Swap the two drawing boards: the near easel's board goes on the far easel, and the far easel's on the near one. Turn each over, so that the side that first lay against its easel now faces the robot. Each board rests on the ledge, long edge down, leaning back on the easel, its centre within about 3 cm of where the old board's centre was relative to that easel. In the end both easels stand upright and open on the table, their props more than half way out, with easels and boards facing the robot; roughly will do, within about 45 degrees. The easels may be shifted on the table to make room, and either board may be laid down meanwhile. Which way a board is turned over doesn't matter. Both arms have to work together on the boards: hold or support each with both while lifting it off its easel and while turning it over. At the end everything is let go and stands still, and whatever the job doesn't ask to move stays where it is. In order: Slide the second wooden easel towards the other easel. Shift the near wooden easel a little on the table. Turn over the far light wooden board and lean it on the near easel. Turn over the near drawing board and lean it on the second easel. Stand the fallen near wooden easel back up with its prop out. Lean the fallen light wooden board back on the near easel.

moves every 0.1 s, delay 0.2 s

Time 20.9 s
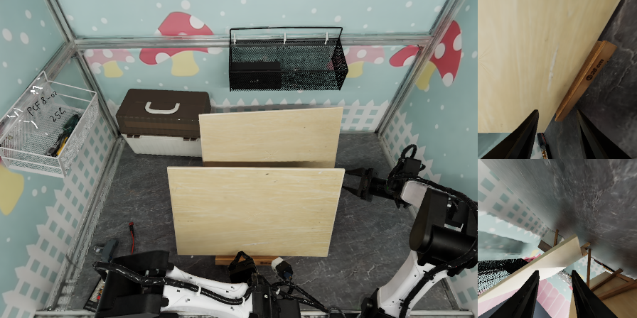C551 R587694388428542555469552420047 L498695320490559580541576449056

R499496500489501509500 L455485500489480486500
R499496500489501509500 L456485500489480487500
R499496500489501509500 L456487499489481487500
R499496500489501509500 L457488499489481488500
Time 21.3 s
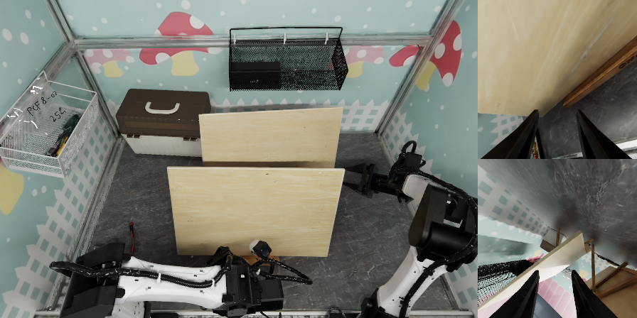C551 R587692390426541553467546417047 L488690322486568572562563452056

R499496500489501509500 L458489498489481488500
R499496500489501509500 L459489498489481488500
R499495500488501509500 L461491497489482488500
R498495500488501509500 L462491496489482487500
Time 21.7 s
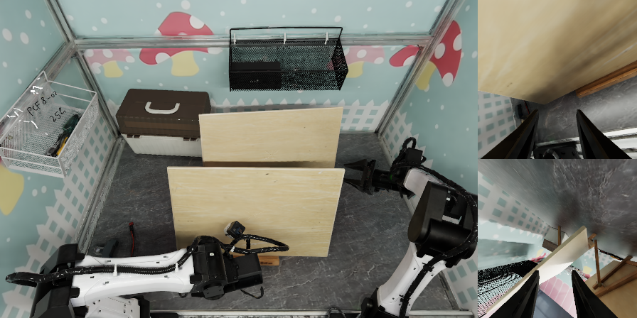C551 R588690391424541551464539415047 L477685323484578561580546462056

R498495500488502509500 L464492495489482487500
R498496499488502510500 L466493495489482487500
R497496499488501510500 L469493495489483487496
R498496500488501510500 L473492496489483486500
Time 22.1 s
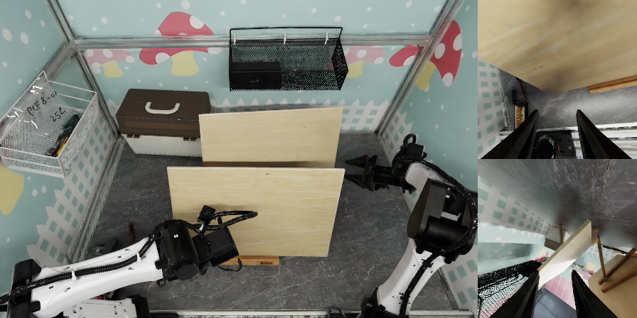C551 R588688393422540549462531413047 L465681324485586549593529478056

R497496500488501509500 L477492496489484486500
R497496499488501509500 L480491497490485485500
R497495499488501509500 L484492498490486485500
R496496500488501510500 L485492500491486484500
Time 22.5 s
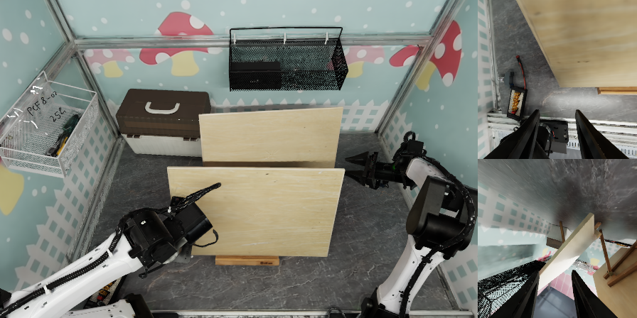C551 R589686395420539547460524412047 L454679324487592536599514500052

R496496499488501510500 L489493502491486484500
R496496499487501510500 L491494503492487484500
R496495499487501510500 L493495505492488484500
R495495500487501510500 L494497507491488484500
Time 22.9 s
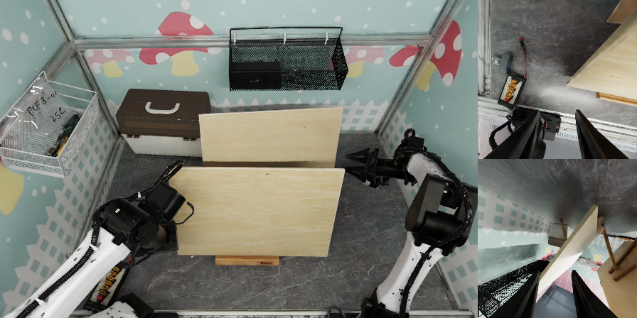C551 R589684397419537545458517411047 L448678326494597524597500523052

R495496499487501510500 L496498510491487483500
R495496499487501510500 L497498511492488483500
R496496499487501510500 L499498513493488482500
R495496499487501510500 L499498515493487482500
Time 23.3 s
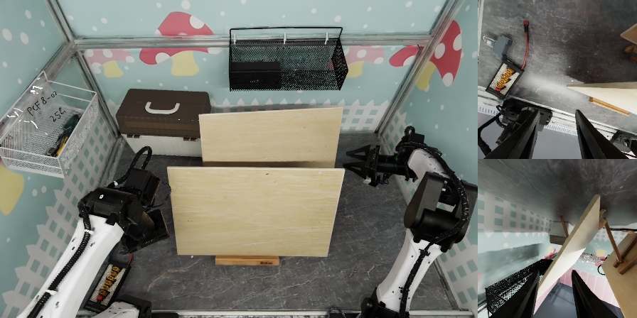C551 R589682399417535543456508410047 L442679329506599512588489547052

R495496499487500510500 L501498517493487482500
R495496499487500510500 L502498519493487482500
R495497499487501510500 L505499520493486482500
R494497498486501510500 L506499521492485481500
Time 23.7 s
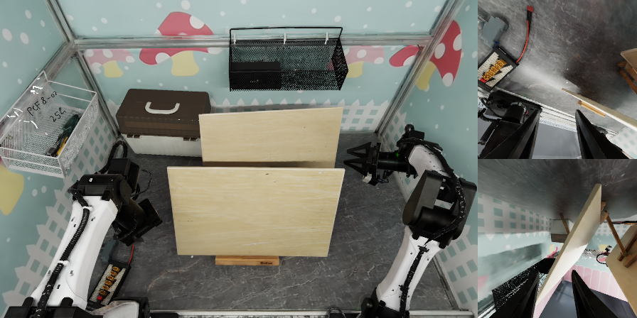C551 R590680401416534542456501410047 L440680334518598506577482561052

R494497499486501511500 L509499522492484481500
R494496500487500511500 L511498523491484481500
R493497500487500511500 L514497525491484481500
R493497499486500511500 L515496526490483480500
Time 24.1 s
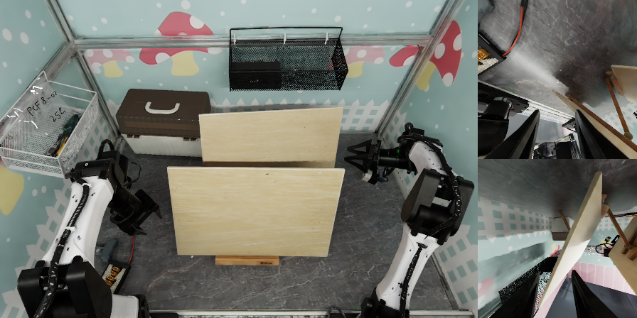C551 R590678403414531540455492411047 L441682342535594500559478577052

R492497499486500511500 L517496526490482480500
R492497499486500511500 L519496526489482480500
R492498499486500511500 L520494527488482480500
R492498500486500511500 L521493530488482479500
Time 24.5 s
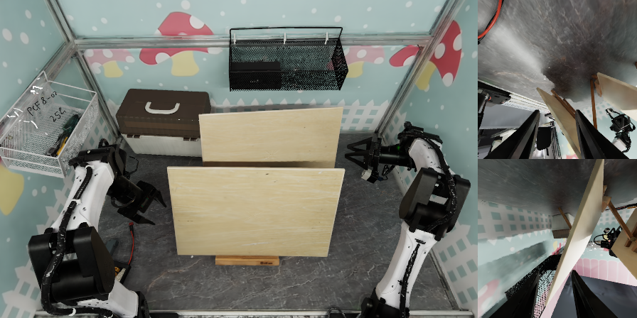C551 R590677404413529539455486412047 L444683350548587497543479588052

R493499501485500511500 L521492530487482479495
R494499501485501511500 L522491530486482479495
R495500501485501512500 L522489531486483479500
R495500500485501512500 L523488531485483478500
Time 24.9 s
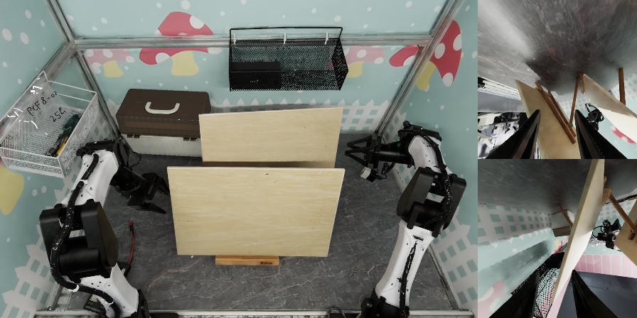C551 R591677406411526538456477413047 L449683361565576497521486597048

R496500501487501511500 L524487530484484478500
R496501499487501510500 L524487529483484477500
R495500497489501508500 L524485530482485477500
R495500496490500507500 L525484530482485476500
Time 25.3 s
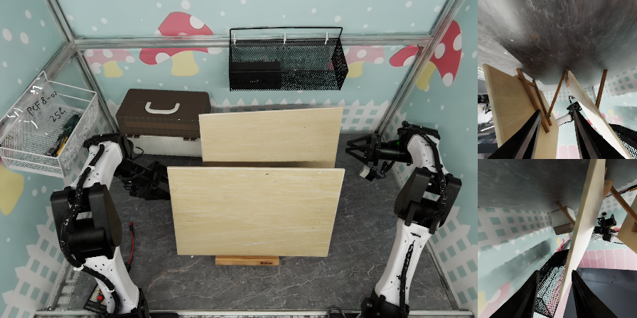C551 R591677408410524538457471415047 L453682371576565499505495600048

R495500496491500506500 L524483531482486476500
R496500496492500506500 L522482530481486476500
R495502495493500506500 L517485521486490481500
R496502496494500505500 L515485518486491482500
